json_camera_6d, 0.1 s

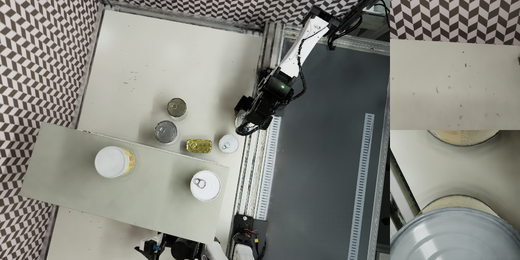R 208 -41 986, -19 38 90, -82 -57 7, 95. L -195 369 888, -98 -8 18, 10 -99 10, 95. Camera 1038, -1 -10 -100
{"right": {"position": [0.208, -0.041, 0.986], "rotation": [-0.540, 0.728, -0.423, -0.820, -0.568, 0.070], "gripper": 0.095}, "left": {"position": [-0.195, 0.369, 0.888], "rotation": [-0.169, -0.115, -0.979, 0.096, -0.990, 0.099], "gripper": 0.095}}

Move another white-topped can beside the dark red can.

{"right": {"position": [0.203, -0.032, 0.988], "rotation": [-0.527, 0.707, -0.472, -0.821, -0.568, 0.066], "gripper": 0.095}, "left": {"position": [-0.195, 0.369, 0.887], "rotation": [-0.169, -0.115, -0.979, 0.095, -0.990, 0.100], "gripper": 0.095}}
